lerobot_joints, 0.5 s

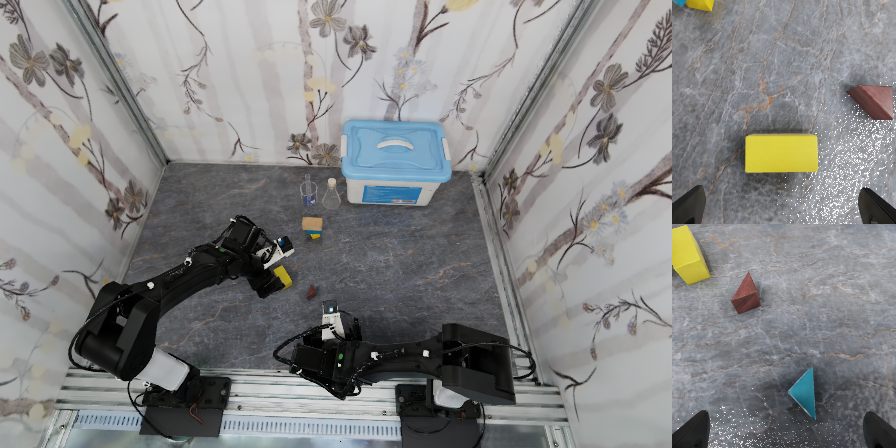R joints 82 89 43 -28 43 67, 150 -38 69, 70 11 -71, 15 -99 0, 93. L joints -22 89 51 -27 17 29, 299 128 75, 26 -41 -87, -84 -54 1, 94. Camera -112 -39 974, 54 0 -84, 3 -100 2
{"right_j1.pos": 82.0, "right_j2.pos": 88.6, "right_j3.pos": 43.4, "right_j4.pos": -28.1, "right_j5.pos": 43.2, "right_j6.pos": 66.7, "right_grip.pos": 99, "left_j1.pos": -22.2, "left_j2.pos": 88.8, "left_j3.pos": 50.8, "left_j4.pos": -26.6, "left_j5.pos": 16.6, "left_j6.pos": 28.8, "left_grip.pos": 99}

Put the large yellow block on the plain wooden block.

{"right_j1.pos": 86.5, "right_j2.pos": 87.6, "right_j3.pos": 40.4, "right_j4.pos": -30.2, "right_j5.pos": 48.5, "right_j6.pos": 73.0, "right_grip.pos": 99, "left_j1.pos": -22.2, "left_j2.pos": 88.8, "left_j3.pos": 50.8, "left_j4.pos": -26.6, "left_j5.pos": 16.6, "left_j6.pos": 28.8, "left_grip.pos": 99}
